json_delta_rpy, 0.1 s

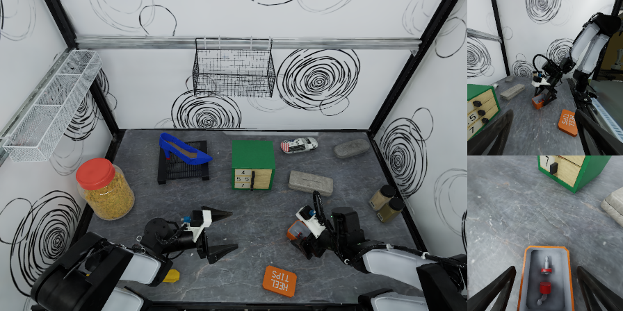R 249 -174 33, 50 53 -69, 73 -69 0, 89. L 186 61 194, 16 -98 8, -99 -16 0, 90. Camera -117 58 861, 64 -1 -76, 0 -100 1

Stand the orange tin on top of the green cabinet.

{"right": {"position": {"x": -0.5, "y": 0.2, "z": -0.6}, "rotation": {"roll": -0.1, "pitch": 0.2, "yaw": 0.2}, "grip": 0.95}, "left": {"grip": 0.97}}
